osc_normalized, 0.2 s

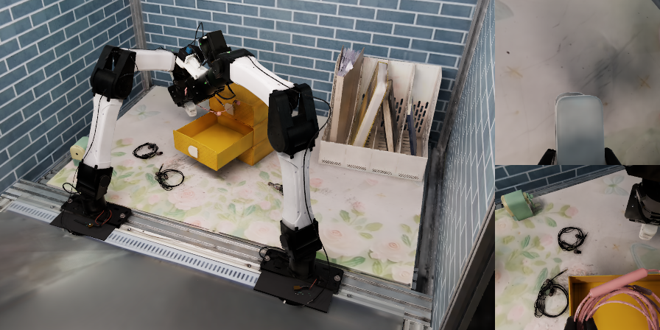R 261 113 280, 24 72 -65, 94 -34 -3, 6. L 498 258 109, 48 21 -85, 69 -69 22, 31. Camera -777 -466 919, 75 29 -60, 36 -93 0

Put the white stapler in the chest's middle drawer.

[0.048, 0.011, -0.148, -0.123, 0.042, 0.006, 1.00, 0.000, 0.000, 0.000, 0.000, 0.000, 0.000, 1.00]
